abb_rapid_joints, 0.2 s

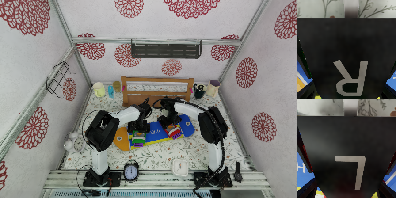R joints 32 120 88 -61 -2 3, 322 -93 38, -2 1 -100, 49 -87 -2, 90. L joints -34 110 71 -53 0 -33, 274 113 34, -1 0 -100, -4 -100 0, 93. Camera -140 60 876, 64 -1 -77, 0 -100 1
T_ROB_R: MoveAbsJ [32.2,119.7,87.7,-60.7,-2.2,3.3], vmax, fine, tool0;
T_ROB_R: g_MoveTo 90.4;
T_ROB_L: MoveAbsJ [-34.0,109.6,71.3,-52.6,0.4,-33.1], vmax, fine, tool0;
T_ROB_L: g_MoveTo 93.2;

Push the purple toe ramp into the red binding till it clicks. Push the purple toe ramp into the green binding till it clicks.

T_ROB_R: MoveAbsJ [32.3,120.0,88.0,-60.4,-0.8,4.3], vmax, fine, tool0;
T_ROB_R: g_MoveTo 91.8;
T_ROB_L: MoveAbsJ [-34.2,109.5,71.8,-53.0,-0.1,-33.7], vmax, fine, tool0;
T_ROB_L: g_MoveTo 93.8;
